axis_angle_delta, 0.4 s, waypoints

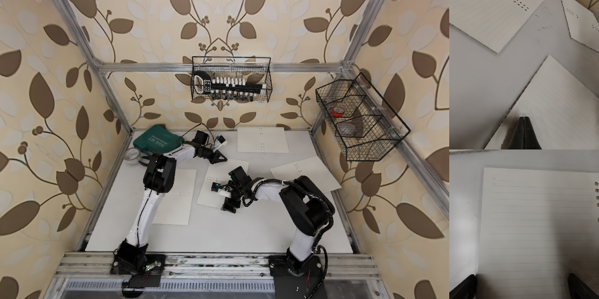R 271 -33 19, 18 51 -84, 98 -21 8, 93. L 505 -28 17, 6 -83 -55, -85 -33 41, 0. Camera -142 -38 884, 64 1 -77, 1 -100 -1

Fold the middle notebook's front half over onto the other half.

right position: 1.1 -0.1 0.8; rotation: -0.31 -0.90 -0.31 1.7; gripper: 9.3
left position: 0.2 0.4 -1.1; rotation: 0.81 0.28 0.51 2.7
